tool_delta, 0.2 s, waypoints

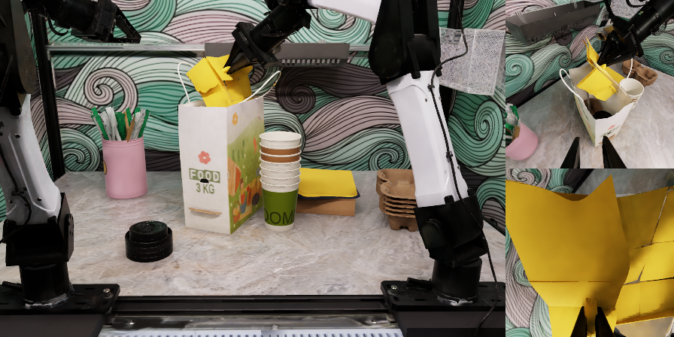R -49 66 976, -71 62 32, 56 78 -28, 9. L -225 1 861, 67 38 63, 69 -1 -73, 22. Camera 403, 0 28 96, 100 0 0

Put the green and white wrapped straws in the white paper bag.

R500528518484500499491 L500500500500500500501
